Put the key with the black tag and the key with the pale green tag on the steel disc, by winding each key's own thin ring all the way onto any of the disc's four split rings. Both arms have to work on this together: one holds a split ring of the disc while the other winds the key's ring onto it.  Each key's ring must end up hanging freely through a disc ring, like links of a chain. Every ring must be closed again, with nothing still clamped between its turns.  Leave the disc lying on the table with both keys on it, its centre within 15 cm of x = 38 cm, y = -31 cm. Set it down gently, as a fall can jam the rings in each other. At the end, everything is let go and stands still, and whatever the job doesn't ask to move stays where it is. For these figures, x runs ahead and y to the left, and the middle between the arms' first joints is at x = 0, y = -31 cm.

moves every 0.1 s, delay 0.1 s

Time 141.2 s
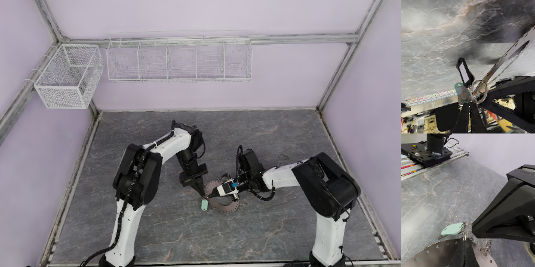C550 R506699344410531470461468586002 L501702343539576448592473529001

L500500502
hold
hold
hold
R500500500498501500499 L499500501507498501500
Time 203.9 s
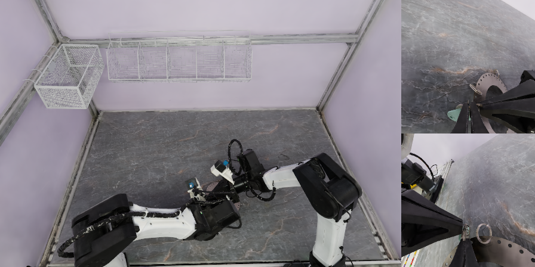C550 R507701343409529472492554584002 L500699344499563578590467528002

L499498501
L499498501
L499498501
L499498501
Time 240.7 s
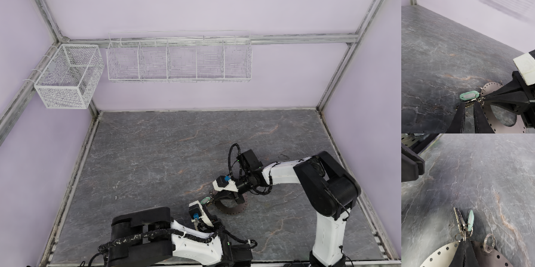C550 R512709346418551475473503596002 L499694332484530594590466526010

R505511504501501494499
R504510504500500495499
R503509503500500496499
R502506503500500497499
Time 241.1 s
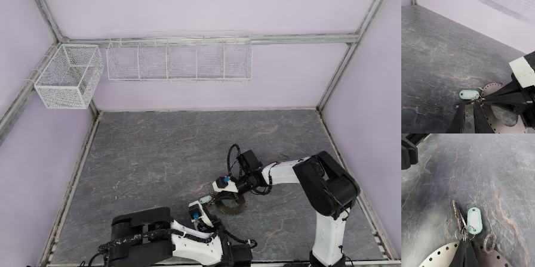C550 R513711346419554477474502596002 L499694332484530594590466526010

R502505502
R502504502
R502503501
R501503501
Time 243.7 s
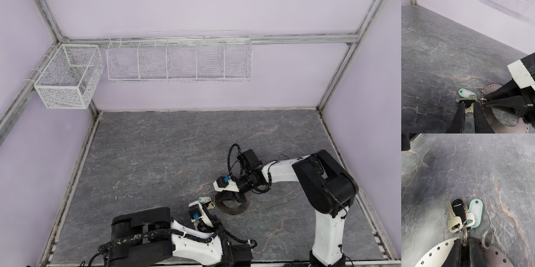C550 R516712348421557477475505597013 L499694332484530594590466526010

R513466502
R514458501501498502500
R516450501501498502500
R519446499500498502500
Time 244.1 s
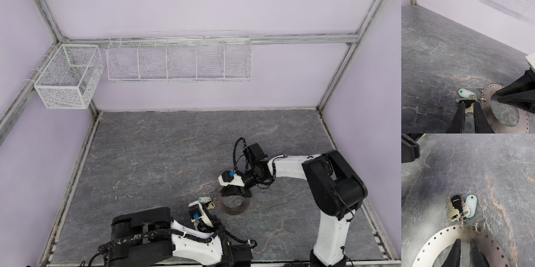C550 R521702352421558479475502597013 L499694332484530594590466526010

R521443495499498502500
R521442493498498502500
R514458489497497502500
R507473487496497503500
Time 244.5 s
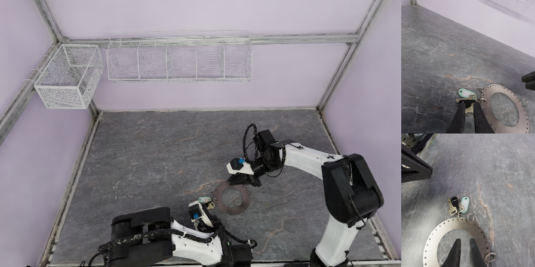C550 R526689354421558480476500597013 L499694332484530594590466526010

R502487485496497502500
R500490487497498502500
R499490491498499503500
R499489493499499503500
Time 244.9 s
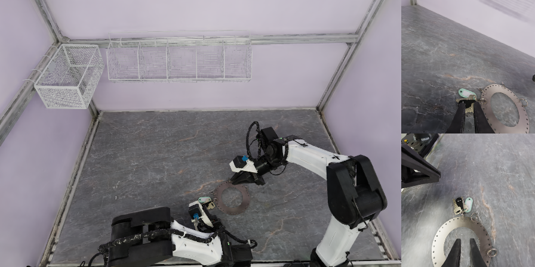C550 R527688352422558477474504597013 L499694332484530594590466526010

R499490494500499503500
R499492495
R499495497
R500500498
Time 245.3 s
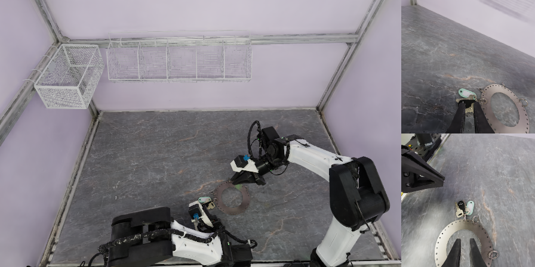C550 R527685351420556477474502596013 L499694332484530594590466526010

R500503499
R501503499
R500503499
R500502500
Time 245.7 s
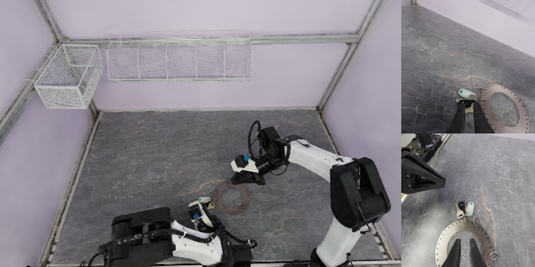C550 R527685351420556477474503596013 L499694332484530594590466526010

hold
hold
hold
hold
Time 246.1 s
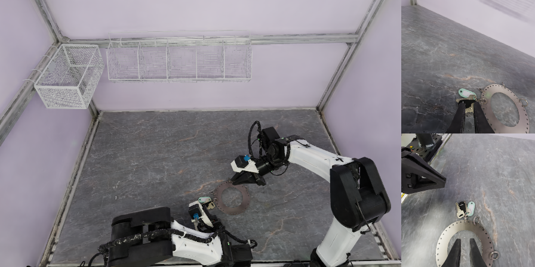C550 R527685351420556477474503596013 L499694332484530594591466526010

hold
hold
hold
hold
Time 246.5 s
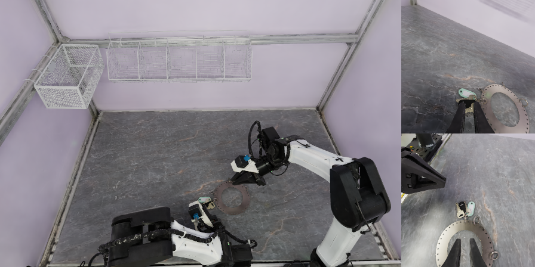C550 R527685351420556477474503596013 L499694332484530594591466526010

hold
hold
hold
hold
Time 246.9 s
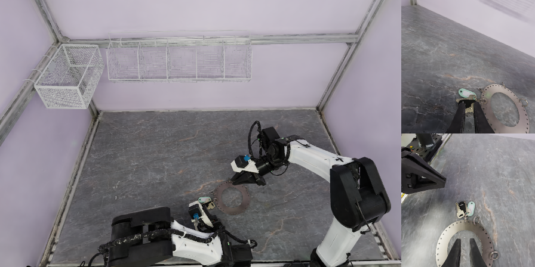C550 R527685351420556477474503596013 L499694332484530594591466526010

done
